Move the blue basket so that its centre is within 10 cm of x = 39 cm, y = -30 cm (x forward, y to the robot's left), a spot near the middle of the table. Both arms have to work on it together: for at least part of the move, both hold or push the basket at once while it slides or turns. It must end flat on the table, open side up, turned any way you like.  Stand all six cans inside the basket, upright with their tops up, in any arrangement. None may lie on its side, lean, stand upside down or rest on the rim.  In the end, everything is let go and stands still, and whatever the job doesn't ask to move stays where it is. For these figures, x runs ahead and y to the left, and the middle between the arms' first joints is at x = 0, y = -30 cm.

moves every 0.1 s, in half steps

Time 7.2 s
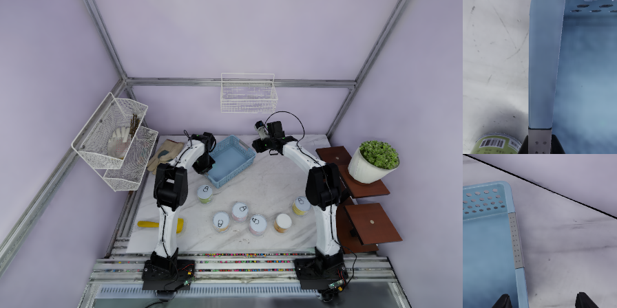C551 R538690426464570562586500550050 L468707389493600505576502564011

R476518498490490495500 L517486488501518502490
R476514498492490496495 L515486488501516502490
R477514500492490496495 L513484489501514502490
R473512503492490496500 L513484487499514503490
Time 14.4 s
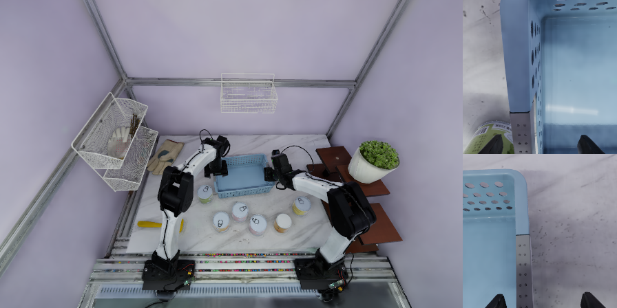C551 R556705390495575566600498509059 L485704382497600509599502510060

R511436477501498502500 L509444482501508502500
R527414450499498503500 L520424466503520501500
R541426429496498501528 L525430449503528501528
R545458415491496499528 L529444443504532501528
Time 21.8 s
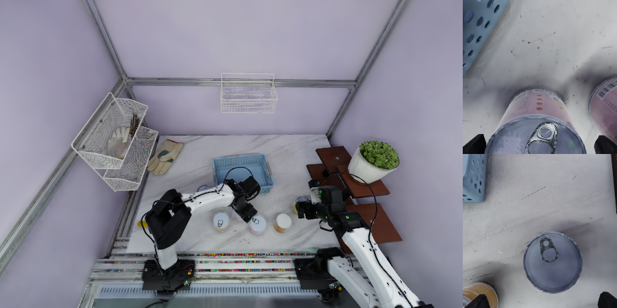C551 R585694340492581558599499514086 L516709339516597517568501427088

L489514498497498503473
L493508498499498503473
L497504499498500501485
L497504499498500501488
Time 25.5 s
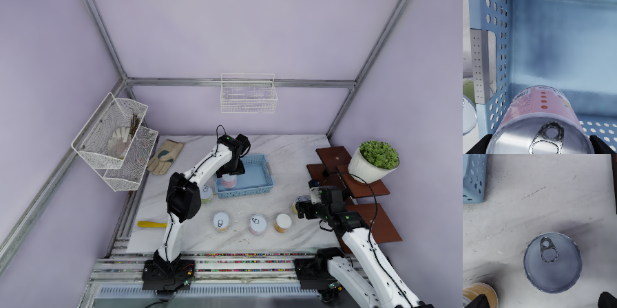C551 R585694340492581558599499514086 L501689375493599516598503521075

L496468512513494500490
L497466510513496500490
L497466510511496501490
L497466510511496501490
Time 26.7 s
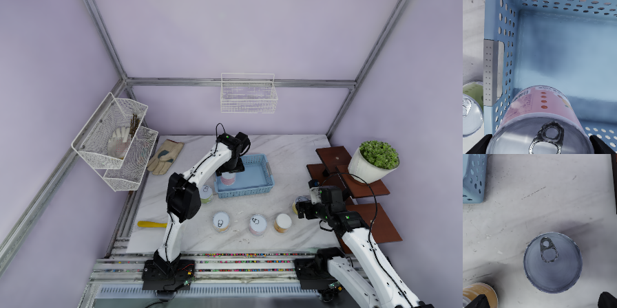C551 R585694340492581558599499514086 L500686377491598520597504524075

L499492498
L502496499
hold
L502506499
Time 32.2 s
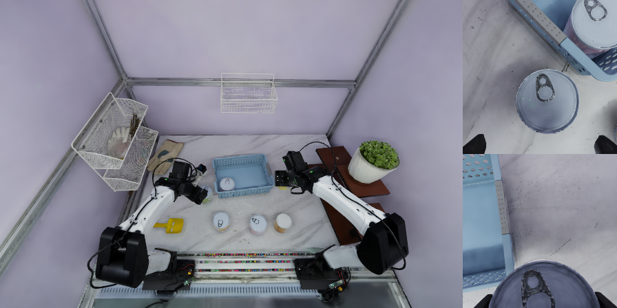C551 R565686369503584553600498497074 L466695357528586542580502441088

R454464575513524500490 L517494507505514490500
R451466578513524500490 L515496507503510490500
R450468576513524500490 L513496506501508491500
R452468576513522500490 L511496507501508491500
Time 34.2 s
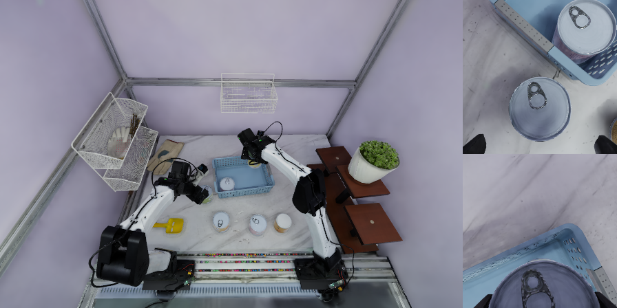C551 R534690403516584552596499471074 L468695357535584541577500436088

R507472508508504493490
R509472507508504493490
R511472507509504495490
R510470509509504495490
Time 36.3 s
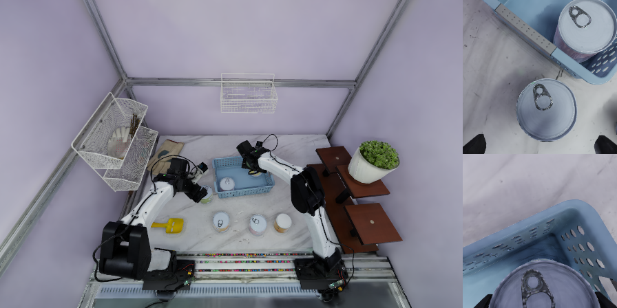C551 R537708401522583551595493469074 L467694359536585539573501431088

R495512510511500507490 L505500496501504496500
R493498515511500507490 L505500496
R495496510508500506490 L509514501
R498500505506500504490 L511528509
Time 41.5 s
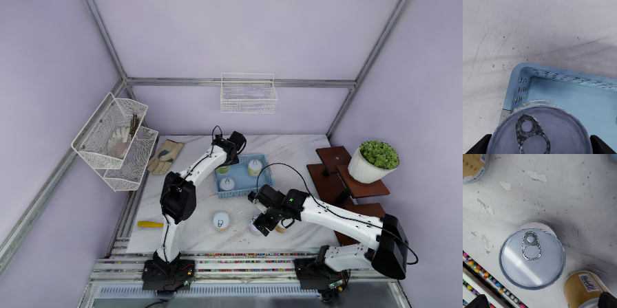C551 R537696323482597517566499575087 L492686392481586547595503532075

L500476519510476503490
L498474518510480503490
L494474515508482504490
L496476518508482504490
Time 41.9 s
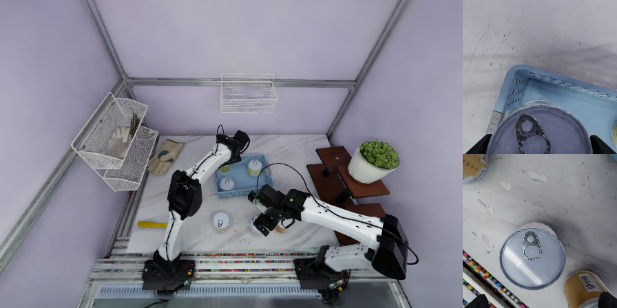C551 R537696323482597517566499575087 L494688395476586545591503541075

L496478518510482503490
L496480514508484504490
L494476508508488504490
L493472509508490504490
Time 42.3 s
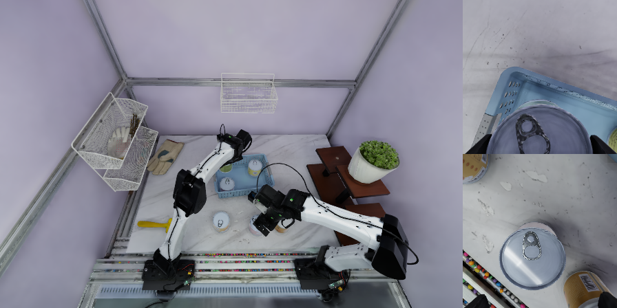C551 R537696323482597517566499575087 L496689397474586543589503546075

L489468506508494506490
L489468506508494506490
L489470506508496506490
L489470506510496505490
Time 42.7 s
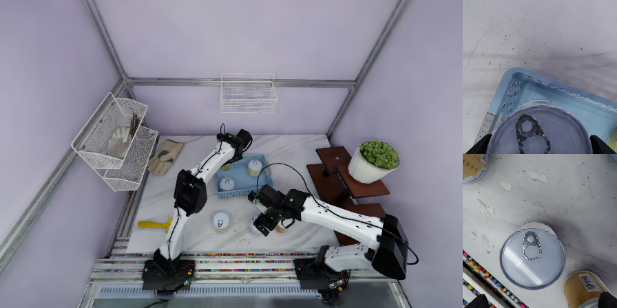C551 R537696323482597517566499575087 L495688397473586544588504547075

L491474505508496504490
L494480502505498502490
L496484501
L498492501
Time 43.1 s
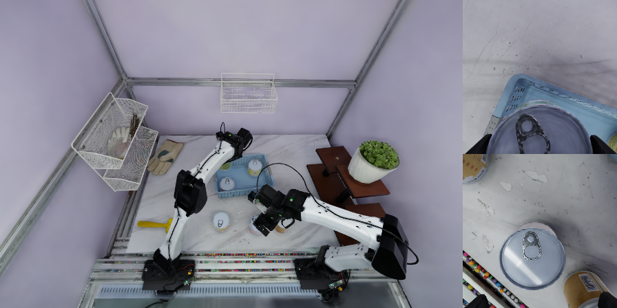C551 R537696323482597517566499575087 L494686398471584546587504549075

hold
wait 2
R489500491 L503510501
R480500484 L508524504
R480500486 L508554504
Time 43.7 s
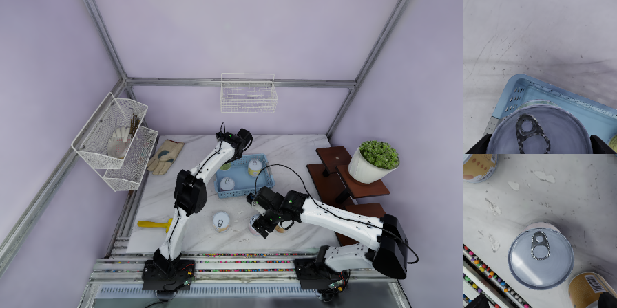C551 R535696321481597516565500576087 L494687398470584545587505549075

R490500497 L508578504
R496500506 L505564502
R499500509 L509554501506498494490
R499500509 L515550499512498492490
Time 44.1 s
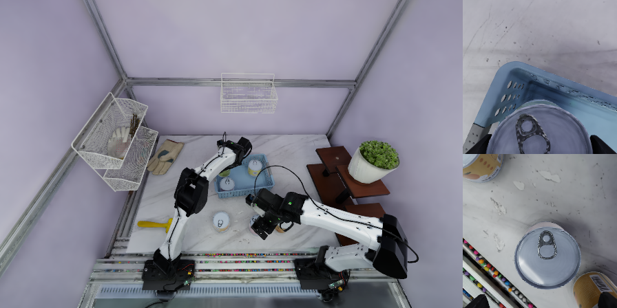C551 R535696320481597516565500576087 L494699397468585542587509548075

R498500507 L511548494510498492490
R498500507 L509534495510500492490
R496512508 L511506509511500490490
R494522508 L508504510509500490490
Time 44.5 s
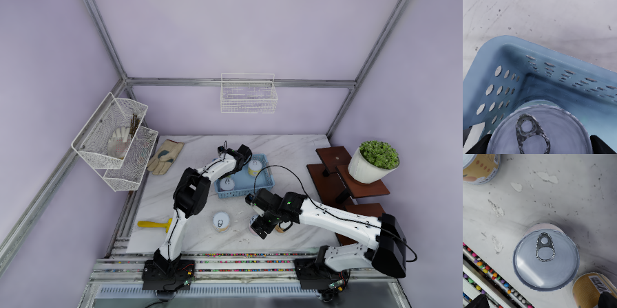C551 R534696321481597517566500575087 L494708394468584544587508549075

R491548510 L506506506506500494490
R491572511 L503508501
R494582508 L501508497
R491572511 L499510496
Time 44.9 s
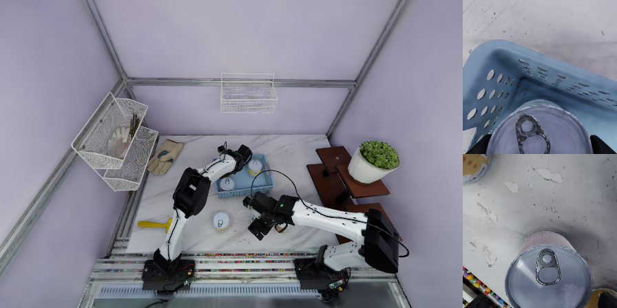C551 R533706322483597516566499575087 L495708396470583547587504549075

R489548510 L499510496499500496514
R491532510 L500510494497500497507
R498522505 L500510494497500497505
R504516501 L497510492
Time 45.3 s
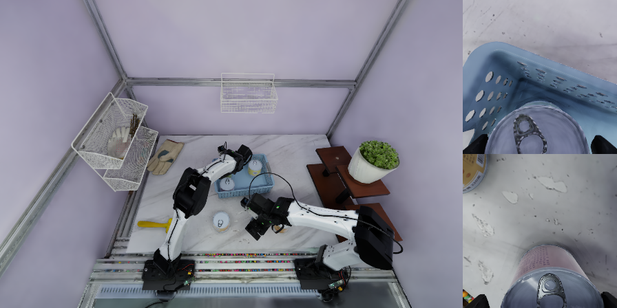C551 R530710324481596518566500575087 L495708396470583548587504549082

R508516497 L499500492
R509514497 L499490490
R511514496 L500474487495504498500
R511514496 L499460485497506497500
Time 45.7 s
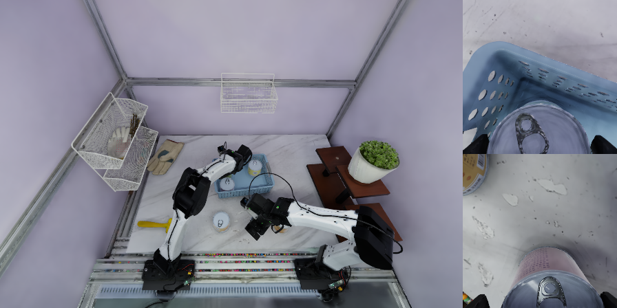C551 R530710324480596518566499575087 L495707396470583547587504549082

R511514496497500497473 L499440473497516497500
R508508497497498497473 L499430460495524498500
R503504497497498499485 L499438441493534498505
R502504495497498499487 L502454432489542499505
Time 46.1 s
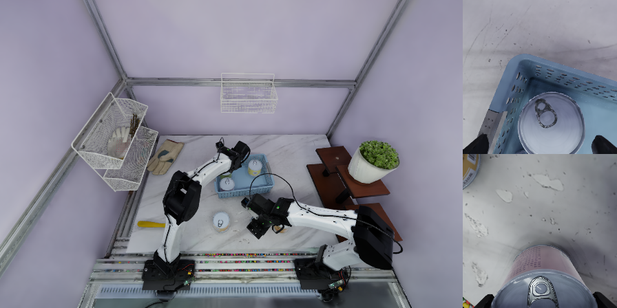C551 R531711324481597518566499575074 L493695391474582551591502542085

R502488495497498499487 L505476422487548500505
R502470495497498499487 L510484425489552498500
R504442505497506499490 L513492432490550497500
R503414516498512501490 L516494442492546496500
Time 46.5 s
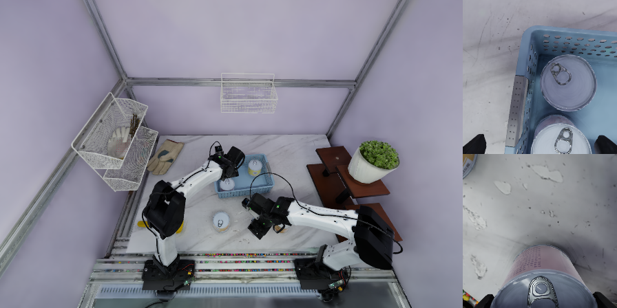C551 R533709323484597516567498575074 L491690378484583553597505522088

R495392529501518504490 L518498449494544496500
R494386538504526505490 L518506447494542496500
R501390540501532504490 L516508444494542496500
R510398541501536502490 L518506443494542494500
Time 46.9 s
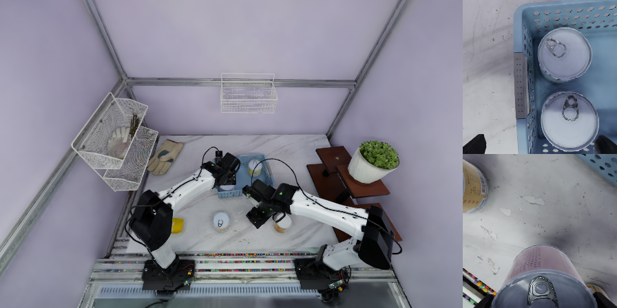C551 R531694330483597518574500567074 L490689370493584553600505505088

R512430530502528499490 L520504461494532494500
R516442541501530497490 L519506457494534494500
R517446555501534497490 L517510450494536496500
R514442571502538499490 L513516439492540496500
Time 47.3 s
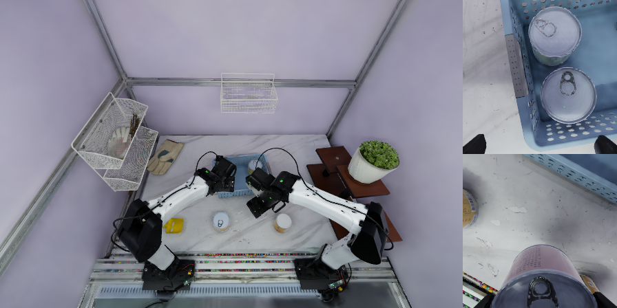C551 R532687336488598518583500555074 L489689362500585553600505491088

R510446583507538502490 L516508435494542496500
R512456585507536502490 L517508439496542495500
R514466590506538500490 L516512435494542496500
R511472564506528500490 L518512454494532496500
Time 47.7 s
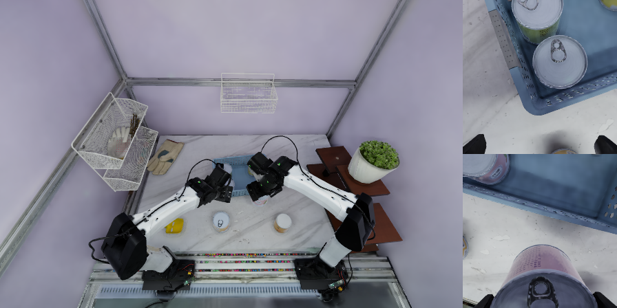C551 R534685350492598520592500540074 L488689353509585552597505475088

R510474566507526502490 L518512456494532496500
R510476571507528502490 L517514450492536496500
R507476588510532503490 L512516437492540496500
R507478574510526503490 L514512449492534496500
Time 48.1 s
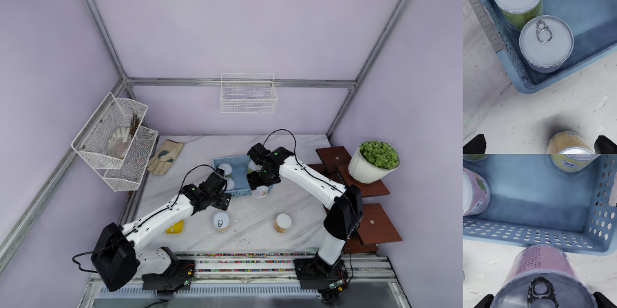C551 R535686361495598520596499528074 L488689346516585550593504463088

R510482571509528501490 L515514444492536496500
R507482576509528501490 L513520439491538499500
R507482587510530503490 L509526429489540499500
R508482567509526501490 L511518445491532499500
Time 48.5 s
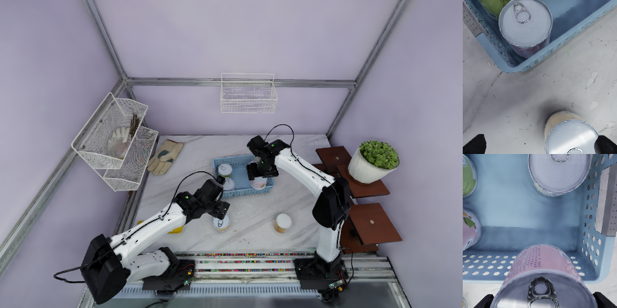C551 R536688372497598521599500516074 L487690338523585547587504450088

R511484551508522499490 L511518447491532499500
R509480537508518499490 L511524445489532499500
R505478539509516501490 L508526442489534499500
R504478535509516501490 L509522446491532499500
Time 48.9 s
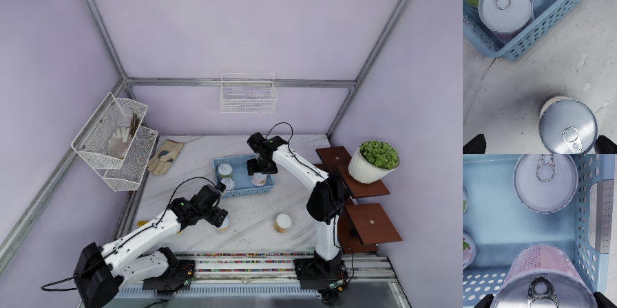C551 R537689377499598521600499509074 L487691332527585544581504441088

R507478532508514499490 L510518456491526499500
R507476521508512499490 L512518462491524499500
R505472515508508499490 L512518466491520499500
R503470509508506499490 L510520467489520499500
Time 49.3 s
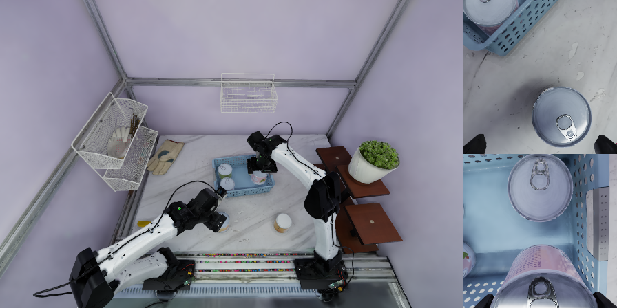C551 R537690379500598520600499505074 L486692329530586542576505435088

R504470511511506501490 L509518465491520499500
R504472511511506501490 L509518465491520499500
R504472511511504501490 L510518467491518499500
R501472510509504501490 L510514475490514497500
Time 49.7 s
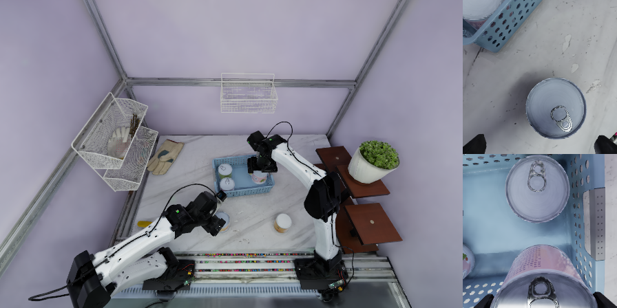C551 R538690380501598521600498504074 L486693326532586540573505431088

R501474508509502501490 L511514482490512497500
R499478504507502502490 L511512483490510497500
R502488499 L511512483490510497500
R501490497 L511512483490510497500
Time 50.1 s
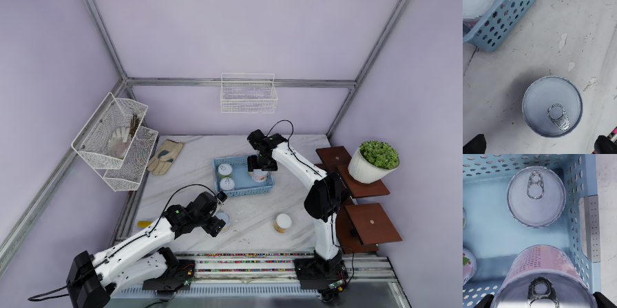C551 R538688381501597524600498503074 L487693325533586538571504430088

R499490498 L508512487491508499500
R499492498 L506508492494506500500
R499492498 L503506497
R499492498 L502504499
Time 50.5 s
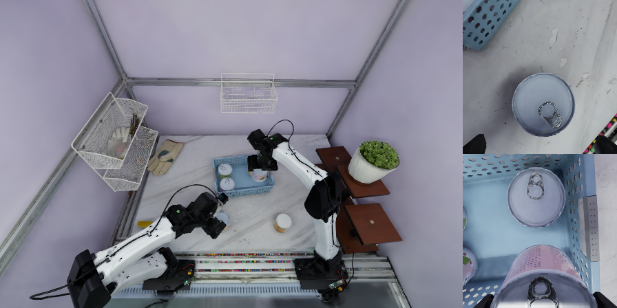C551 R538687381501597524600498503074 L488695323535587534568501427088

R499496498
hold
R499504498
R499506498
R499506498
R500506500
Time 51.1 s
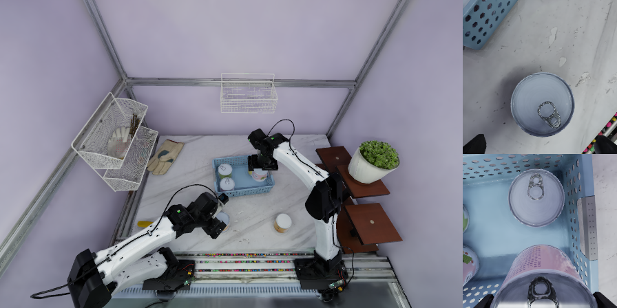C551 R538686381501597525600499503074 L488695323535587534568501427088

R500504500
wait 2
R499516503500502500490 L505508507
R498528505500504500490 L512518511
R498554505 L524540519
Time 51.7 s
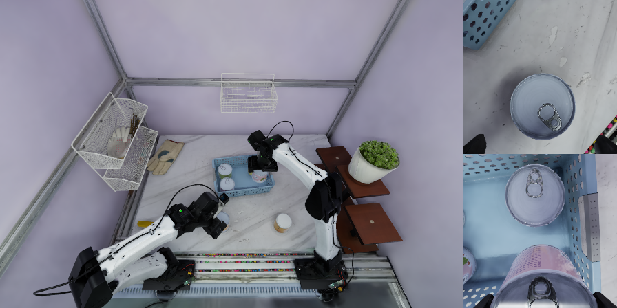C551 R538689380501597524600498502074 L488697324534588533568501427088

R496572508 L530558526
R495556510 L527544522505498496500
R495554510505504502490 L527534522506498494500
R494556513508504504490 L527528522509498490500
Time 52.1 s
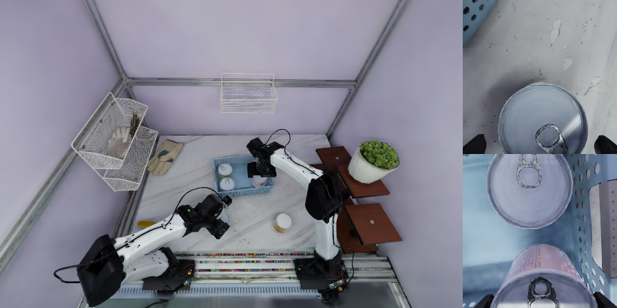C551 R538700380502597522600497501074 L491705326533589532568501427088

R498560507506502504490 L522528520507498491500
R499550504 L515526514504498494500
R493526511508502504490 L513508514506498494500
R491510516508502504490 L513498513506498494500
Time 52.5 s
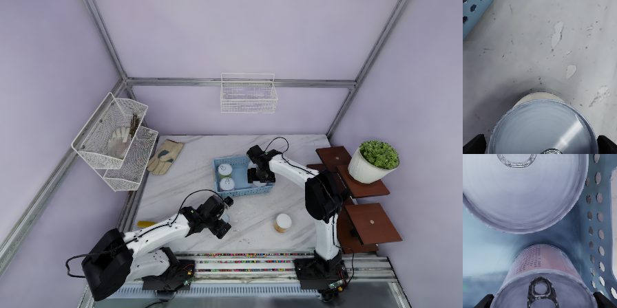C551 R539709378502598522600497501074 L492709327534588533568501427088

R492504513506502504490 L507498508505498496500
R497506510 L503500503
R499508504
R501510502
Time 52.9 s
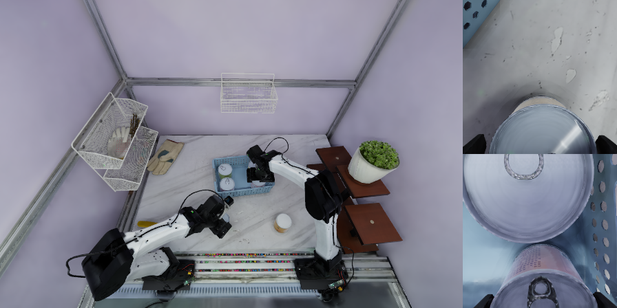C551 R538709380501597524600499501074 L493709328535587534568501427088

R501508502500500500514 L501500502502498499473
R501506502500500500507 L501500502502498499473
R501504502 L501500502500500500485
R501508497 L501500502500500500487
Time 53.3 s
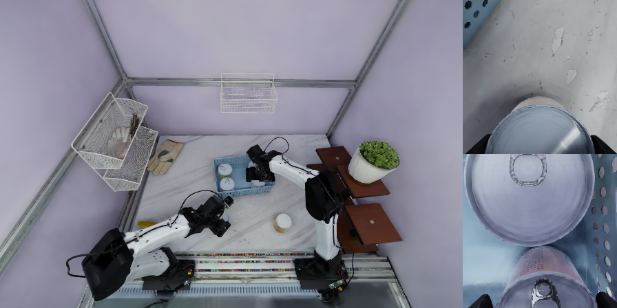C551 R538709380500597526600500501081 L493709328535587534569501427075

R503510497 L501498502500500500487
R505510496 L501498502500500500487
R503510497
R502510495
R503510497
R503494497 L501484502
R502478495 L502468499
R506438487499494498500 L506428513
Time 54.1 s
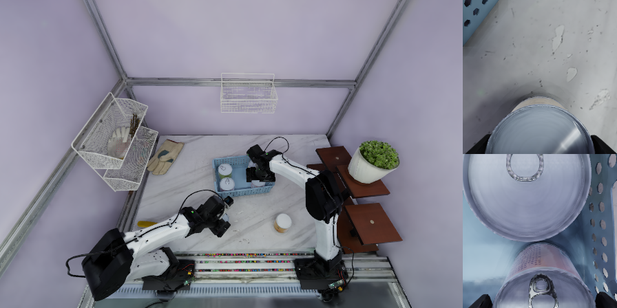C551 R538708380501597524600499501081 L492709327533588533569501427075

R509400478502486499500 L514390527
R518398456504478501506 L524374545504500494490
R525406436505472502506 L524384551504500494490
R530428422504468501505 L516410545
